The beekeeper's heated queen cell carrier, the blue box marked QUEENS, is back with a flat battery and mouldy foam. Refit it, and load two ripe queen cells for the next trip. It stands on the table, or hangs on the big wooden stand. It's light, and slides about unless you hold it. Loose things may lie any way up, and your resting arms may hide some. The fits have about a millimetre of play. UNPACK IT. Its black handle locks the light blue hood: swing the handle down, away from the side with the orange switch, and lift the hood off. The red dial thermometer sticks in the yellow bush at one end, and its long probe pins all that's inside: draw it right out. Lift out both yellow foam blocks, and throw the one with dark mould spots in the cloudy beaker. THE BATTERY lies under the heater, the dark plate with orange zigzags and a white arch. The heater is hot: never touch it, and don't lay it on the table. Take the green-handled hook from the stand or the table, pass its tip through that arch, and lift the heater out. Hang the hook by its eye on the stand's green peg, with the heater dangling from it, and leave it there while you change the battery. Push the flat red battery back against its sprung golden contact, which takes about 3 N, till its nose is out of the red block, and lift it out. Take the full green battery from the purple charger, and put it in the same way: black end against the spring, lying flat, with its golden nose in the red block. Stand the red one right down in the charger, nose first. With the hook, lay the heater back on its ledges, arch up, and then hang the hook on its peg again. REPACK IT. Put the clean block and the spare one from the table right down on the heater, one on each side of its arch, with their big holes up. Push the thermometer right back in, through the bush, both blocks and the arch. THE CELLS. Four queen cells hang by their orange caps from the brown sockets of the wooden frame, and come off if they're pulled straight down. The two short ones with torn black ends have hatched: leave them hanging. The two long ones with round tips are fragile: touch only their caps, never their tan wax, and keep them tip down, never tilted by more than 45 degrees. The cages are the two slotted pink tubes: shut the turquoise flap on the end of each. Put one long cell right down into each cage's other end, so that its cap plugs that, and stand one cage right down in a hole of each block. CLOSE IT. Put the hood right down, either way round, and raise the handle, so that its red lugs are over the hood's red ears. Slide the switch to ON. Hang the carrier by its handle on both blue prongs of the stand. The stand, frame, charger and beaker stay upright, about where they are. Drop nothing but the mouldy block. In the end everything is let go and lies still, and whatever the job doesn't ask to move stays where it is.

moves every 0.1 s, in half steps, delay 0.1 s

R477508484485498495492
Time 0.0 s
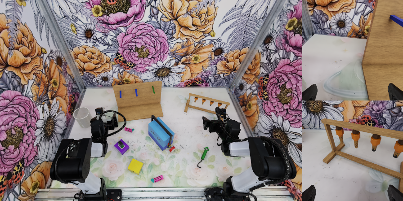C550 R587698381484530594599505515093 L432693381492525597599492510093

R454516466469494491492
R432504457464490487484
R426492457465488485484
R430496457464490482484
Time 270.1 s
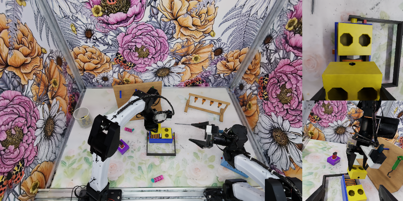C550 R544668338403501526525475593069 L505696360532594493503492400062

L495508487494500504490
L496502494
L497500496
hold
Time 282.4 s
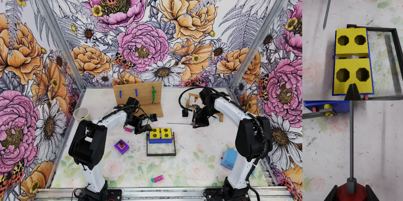C550 R559702366470595501506500600035 L499701359570572500500500400000

R470482485511496510490
R480484490510498507490
R485488490506498505490
R487488491506498505490
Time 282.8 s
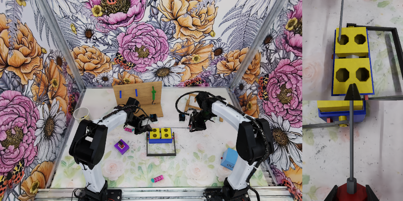C550 R554704362468595500503501600035 L499701359569572500500500400000

R488488492506498505490
R489488490506500505490
R488486492506498505490
R488484492506498505490
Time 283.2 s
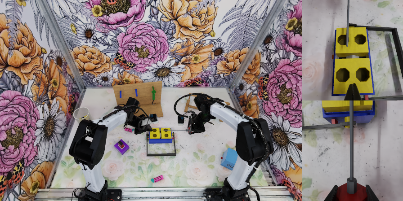C550 R553706359468595498502502600035 L499701359570572500500500400000

R490480497508498506490
R494478499508500506490
R495474502508500506490
R496472504508500506490
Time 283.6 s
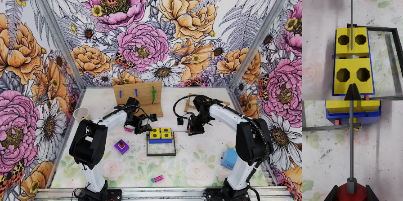C550 R553707358468595497501503600035 L499701359570572500500500400000

R496472504509500504490
R496472504509500504490
R496476504507500504490
R496486503
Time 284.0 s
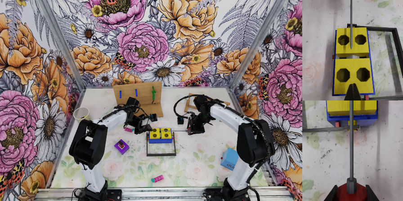C550 R552705359467594500501500600035 L499701359570572500500500400000

R497496501
hold
hold
R528506503502496501490 L500512500502498501500
R556512503502490501490 L499524502502494501500
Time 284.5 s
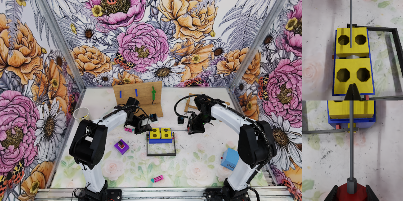C550 R552704359466594501501499600035 L499701359570572500500500400000

R581520502502490501490 L499530502
R597526499501490498490 L496536498
R570524490499488497490 L498528499
R565522490499488497490 L498530499
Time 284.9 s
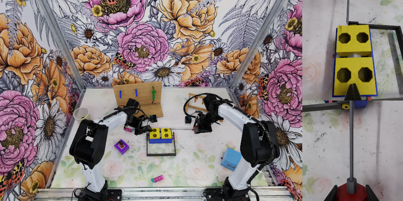C550 R564706361465594503501498600035 L499703359570572502501502400000

R568524493498490499490 L498530499
R560524492496492498490 L497528496
R559532493496496498490 L500530491
R546540492494498499490 L504530488495498502500
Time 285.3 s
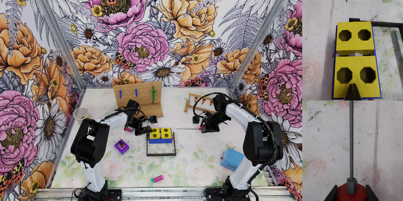C550 R573706362466594506500494600035 L500706360570571502501502400000

R541544494492498498490 L504530487
R528550494491498500490 L502528487495498502500
R513550491491498500490 L500528487494498504500
R503548486491496500490 L498528486493498505500
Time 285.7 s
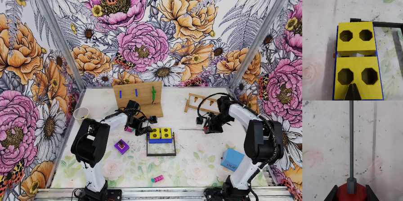C550 R578710362466594505501495600035 L500706360571571503502503400000

R501544485489498499490 L498528486493498505500
R502538487491498500490 L496528485493498505500
R497534487491496500490 L495528487493498505500
R492532485491496500490 L495528487493498505500
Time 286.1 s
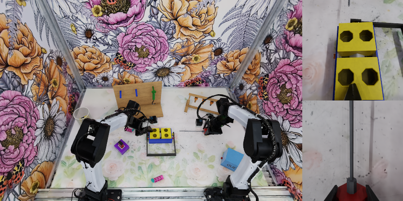C550 R578713362466594504501496600035 L500706360571570504502503400000

R486530482491496500490 L494526486492498507500
R486530482489496499490 L494526486492498507500
R492526485489498499490 L494526486492498507500
R499524488491500500490 L494526486492498507500
